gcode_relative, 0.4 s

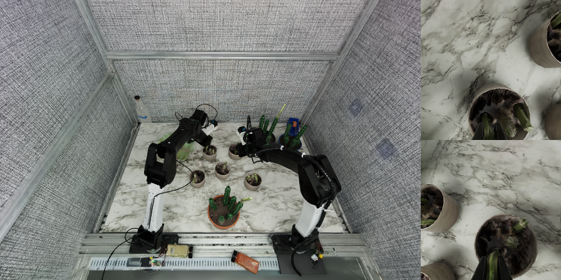R 448 -86 105, 57 40 -71, 43 -89 -16, 11. L 482 81 107, 27 -37 -89, -70 -71 8, 11. Camera -134 70 876, 64 0 -77, 0 -100 1

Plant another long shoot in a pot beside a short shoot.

T1 G91 G1 X0.0 Y0.0 Z0.0 A0.0 B0.0 C0.0 S7.9
T2 G91 G1 X-0.4 Y0.1 Z-0.3 A0.0 B0.0 C0.0 S9.1
